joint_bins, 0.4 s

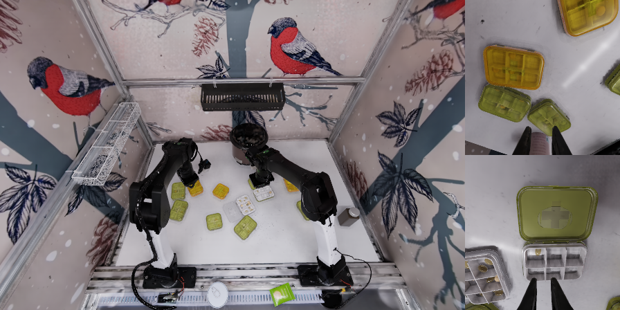R joints 33 124 106 -69 4 13, 371 -82 71, 7 -2 -100, 32 -95 5, 12. L joints -8 109 95 -77 1 46, 354 251 123, -2 0 -100, -81 -59 1, 18. Camera -118 50 887, 65 0 -76, -1 -100 -1

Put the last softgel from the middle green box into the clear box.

128 136 128 130 128 126 33 128 128 128 128 128 128 52
